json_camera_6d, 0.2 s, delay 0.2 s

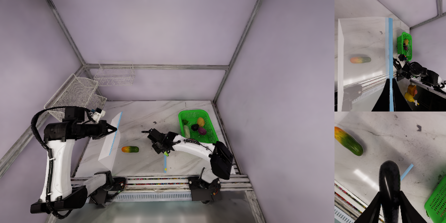R -57 229 809, -25 31 91, 74 -55 39, 35. L -282 96 635, 58 10 81, 76 -43 -49, 3. Camera 911, 2 -63 -78
{"right": {"position": [-0.057, 0.229, 0.809], "rotation": [-0.625, -0.775, 0.094, 0.738, -0.548, 0.393], "gripper": 0.035}, "left": {"position": [-0.282, 0.096, 0.635], "rotation": [-0.300, -0.895, 0.329, 0.758, -0.433, -0.489], "gripper": 0.003}}

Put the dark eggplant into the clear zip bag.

{"right": {"position": [-0.125, 0.230, 0.799], "rotation": [-0.730, -0.680, -0.073, 0.558, -0.654, 0.511], "gripper": 0.025}, "left": {"position": [-0.281, 0.097, 0.633], "rotation": [-0.295, -0.899, 0.323, 0.759, -0.426, -0.493], "gripper": 0.000}}
